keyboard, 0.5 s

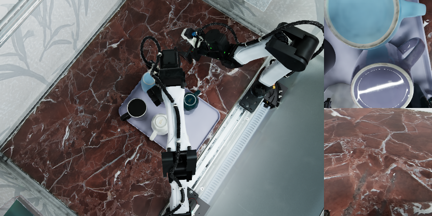R 88 974 485, -75 47 46, 47 -9 88, 94. L 4 915 254, -10 99 11, 80 2 60, 93. Camera 1040, -1 98 20, 100 1 0

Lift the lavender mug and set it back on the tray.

L> d1 f57 s9 k2
